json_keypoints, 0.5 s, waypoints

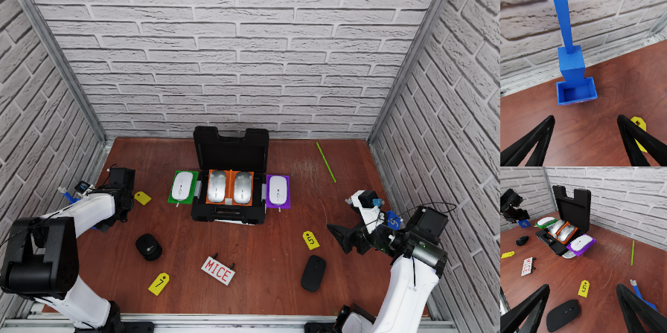R 235 -294 244, 72 57 -41, 62 -79 -1, 92. L 348 415 78, 30 62 -72, 92 -39 5, 91. Camera -119 -43 881, 63 -1 -77, 0 -100 2
{"right": {"points": [149.5, -361.6, 292.5, 201.1, -249.8, 244.2, 269.8, -337.6, 242.9]}, "left": {"points": [311.3, 340.3, 164.7, 398.7, 393.5, 80.9, 296.6, 436.9, 75.6]}}

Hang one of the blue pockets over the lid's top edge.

{"right": {"points": [149.5, -361.6, 292.5, 201.1, -249.7, 244.2, 269.9, -337.7, 242.9]}, "left": {"points": [328.8, 349.6, 154.3, 402.6, 419.1, 68.9, 293.4, 444.9, 69.3]}}
